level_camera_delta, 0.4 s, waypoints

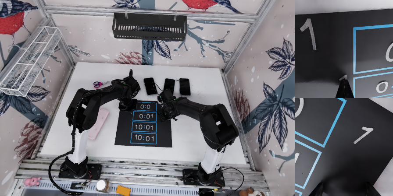R 126 856 434, -11 97 23, 90 0 43, 63. L -84 855 469, 12 99 1, 99 -12 -8, 0. Camera 872, 2 83 55, 100 -2 0

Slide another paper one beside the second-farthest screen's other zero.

R506522485493501496501 L529509465492494498500
